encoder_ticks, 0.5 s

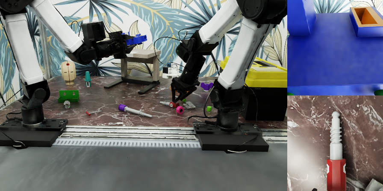R joints 26 69 30 -30 -8 -19, 209 -176 46, 25 30 -92, 73 -68 -2, 41. L joints -49 82 28 62 -11 -96, 294 10 260, 77 -63 12, 0 19 98, 26. Camera -658 -73 354, 95 4 -32, 4 -100 0
2346,2832,2391,1712,1953,1826,41,1488,2979,2368,2752,1928,952,26

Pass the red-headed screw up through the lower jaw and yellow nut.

2367,2895,2365,1838,1964,1841,41,1488,2979,2368,2752,1928,952,0
